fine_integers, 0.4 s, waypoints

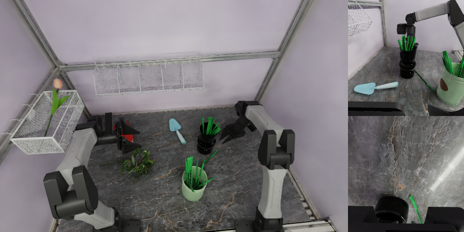R 394 -204 84, -8 30 -95, -90 -44 -7, 21. L 317 217 221, 26 -95 -18, -96 -27 2, 74. Camera -96 43 858, 66 1 -75, 0 -100 -2
39446,-20408,8376,-24715,15210,3316,2142,31698,21677,22135,15566,-11669,12869,7400

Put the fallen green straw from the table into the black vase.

38173,-20092,5848,-24944,15847,4122,2328,31719,21665,22216,15593,-11705,12835,7369
